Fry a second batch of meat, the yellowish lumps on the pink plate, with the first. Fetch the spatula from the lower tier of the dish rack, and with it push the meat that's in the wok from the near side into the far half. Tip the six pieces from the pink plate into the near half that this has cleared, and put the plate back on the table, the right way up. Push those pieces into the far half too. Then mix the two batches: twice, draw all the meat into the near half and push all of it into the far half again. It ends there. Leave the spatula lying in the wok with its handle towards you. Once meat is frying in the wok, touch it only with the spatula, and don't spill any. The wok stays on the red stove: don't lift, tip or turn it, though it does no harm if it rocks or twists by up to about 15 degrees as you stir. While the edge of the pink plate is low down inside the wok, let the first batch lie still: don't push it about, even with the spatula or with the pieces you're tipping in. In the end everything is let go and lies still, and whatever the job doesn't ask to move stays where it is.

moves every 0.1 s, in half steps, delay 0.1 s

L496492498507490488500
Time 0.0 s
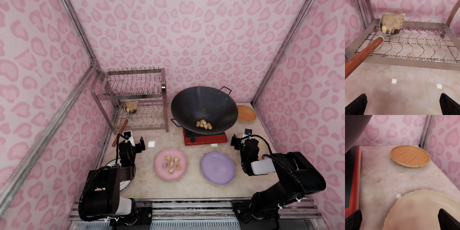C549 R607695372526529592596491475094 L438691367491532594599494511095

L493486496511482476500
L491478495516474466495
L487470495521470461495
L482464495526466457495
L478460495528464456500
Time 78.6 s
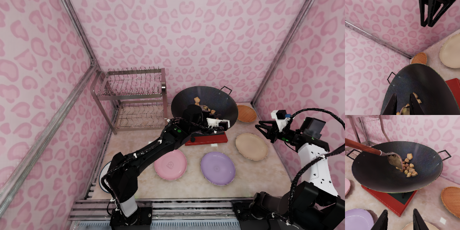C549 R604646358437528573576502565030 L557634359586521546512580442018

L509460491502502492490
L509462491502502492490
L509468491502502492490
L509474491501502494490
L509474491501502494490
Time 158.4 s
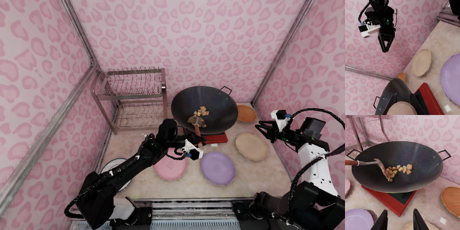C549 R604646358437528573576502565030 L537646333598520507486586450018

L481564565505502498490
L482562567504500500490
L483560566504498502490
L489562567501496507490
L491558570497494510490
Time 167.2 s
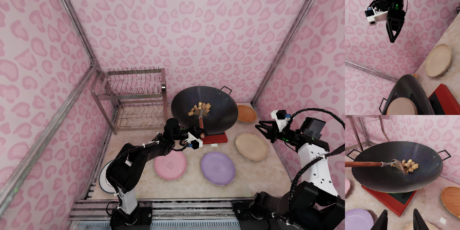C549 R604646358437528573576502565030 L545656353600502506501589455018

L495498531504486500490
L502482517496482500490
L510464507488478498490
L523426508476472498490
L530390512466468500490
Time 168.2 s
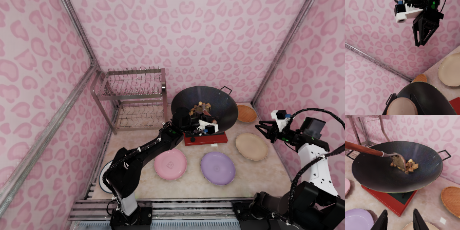C549 R604646358437528573576502565030 L555633356598501522512581443018

L495456493494496499490
L493462492
L491456491
L492450489505498496490
L492448489506498494490
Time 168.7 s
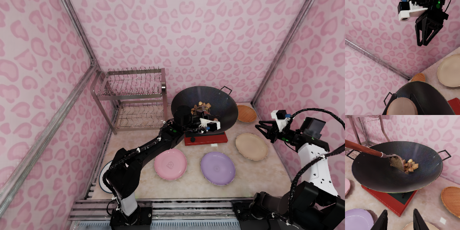C549 R604646358437528573576502565030 L555633357597504524512579439018

L492450489507500495490
L493460487507500495490
L498476492
hold
L504512502
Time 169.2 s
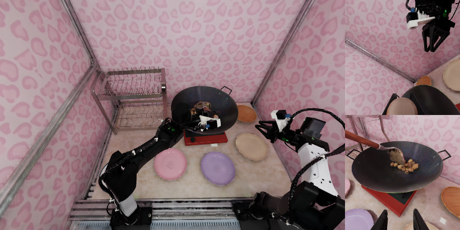C549 R604646358437528573576502565030 L554625355597499525515580442018

L502516505
L502514505
L502514505
L502514505
L502514505
L502514505
L502514505
L503514504
L503514504
L503514504
L503512504
L502510501
L502506501
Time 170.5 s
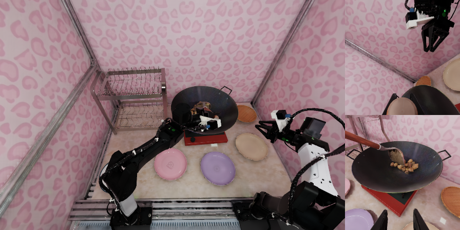C549 R604646358437528573576502565030 L554626355597500525515580442018

hold
hold
hold
L499528488505502498490
L498556478513502498490
L496570473515502497490
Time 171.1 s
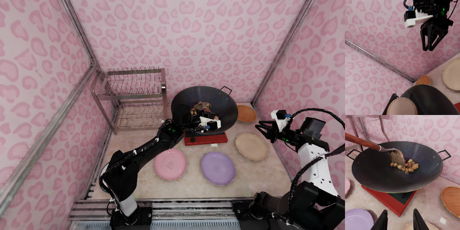C549 R604646358437528573576502565030 L554627355597500525515581443018

L497560469522502494490
L499536468531502489490
L499522472535502485490
L500530475535502485490
L500536479533502486490
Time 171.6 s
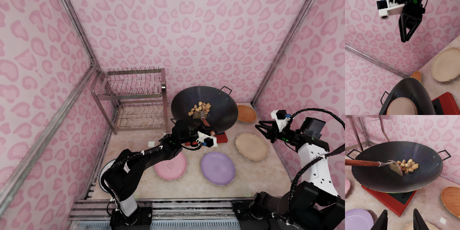C549 R604646358437528573576502565030 L553648350597500523512585448018

L501536482529502488490
L500516487524502490490
L500512491518500492490
L500512491515500492490
L500516491513500493490
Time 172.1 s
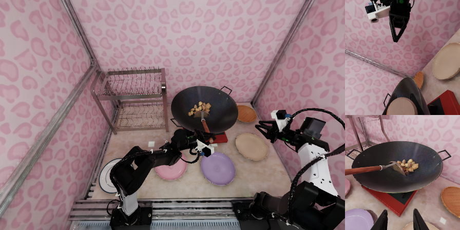C549 R604646358437528573576502565030 L553657347597495522514590458018

L501514494512500495490
L500510496509500496490
L501510498506500497490
L499512497506500497490
L501514498
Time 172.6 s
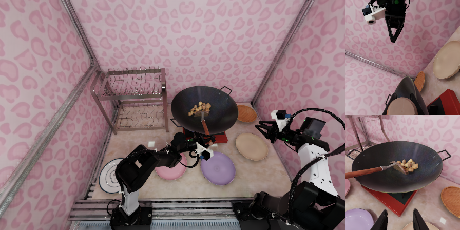C549 R604646358437528573576502565030 L553661347597492522516592464018

L499516497
L501514498
L499510497
L501508498
L501506498
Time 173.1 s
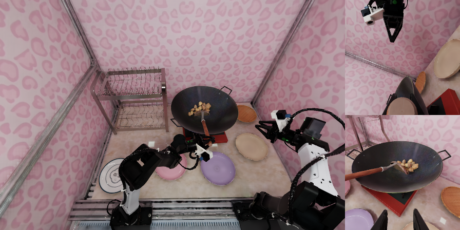C549 R604646358437528573576502565030 L553663347597490522517592466018

L501506498
L501506498
L501506498
L501506498
L501504498
L501506498
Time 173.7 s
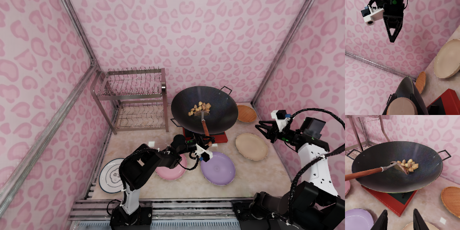C549 R604646358437528573576502565030 L553663347597490522517593466018

L501504498
L501504498
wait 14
L499502502500500500540
L499502502500500500540
L499504502499500502540
L501508503498500504514
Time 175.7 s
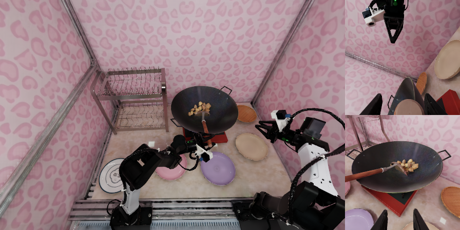C549 R604646358437528573576502565030 L553663346597489521518593467058

L501508503498500504509
L502508501
L502508501
L502508501
L501506503
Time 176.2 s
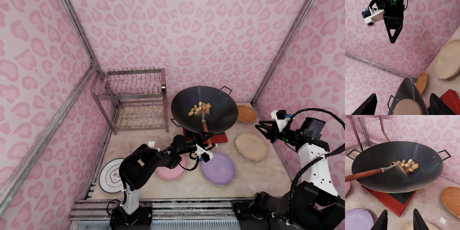C549 R604646358437528573576502565030 L553663346597489521518593467069

L480512496
L460518490
L440522481500502500506
L425508482505502496506
L419476477509504491500
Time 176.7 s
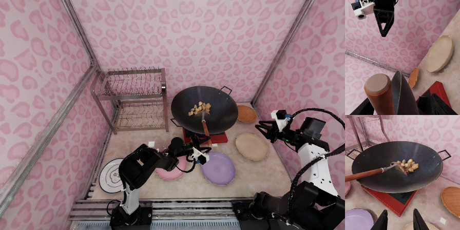C549 R604646358437528573576502565031 L549670346597495523514592463072

L418454471511506488500
L421434466511508488500
L425424466510508490500
L436422468509508491500
L445428471506508494500
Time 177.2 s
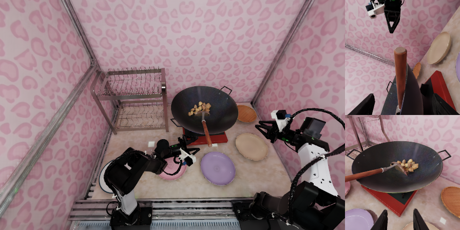C549 R604646358437528573576502565031 L531666343596492525517593466075

L460452476499508497500
L472474480495508502500
L484492484492508502500
L491502486492506502500
L495504488493504501500
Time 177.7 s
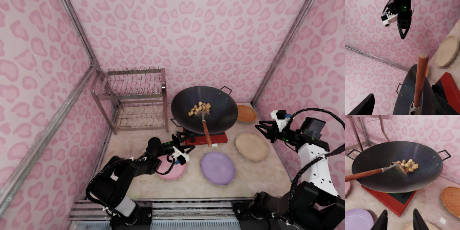C549 R604646358437528573576502565031 L525657341597488522518593469075

L494502490496504500500
L496498491
L496496491
L495496493
L496494495
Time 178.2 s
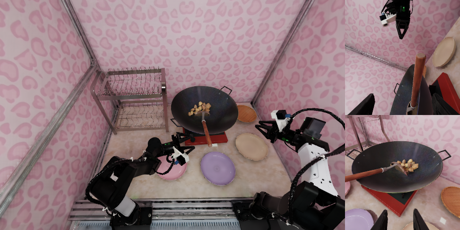C549 R604646358437528573576502565031 L525658340597490522517593467075

L496494498
L500496500
L500500500
hold
hold
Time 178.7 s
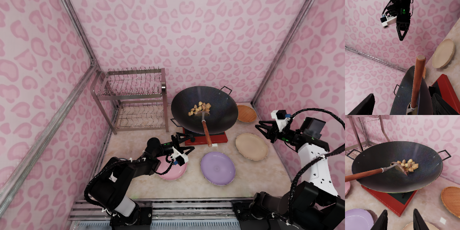C549 R604646358437528573576502565031 L524657339597489520517592466075

hold
hold
hold
hold
hold
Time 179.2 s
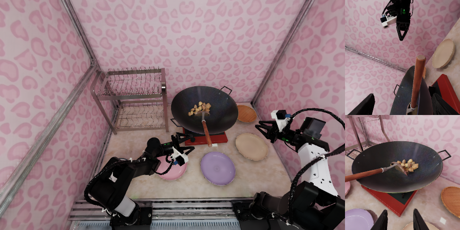C549 R604646358437528573576502565031 L524657339597489520517592466075

hold
hold
hold
hold
hold
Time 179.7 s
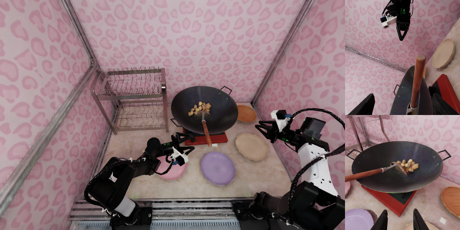C549 R604646358437528573576502565031 L524657339597489520517592466075

done
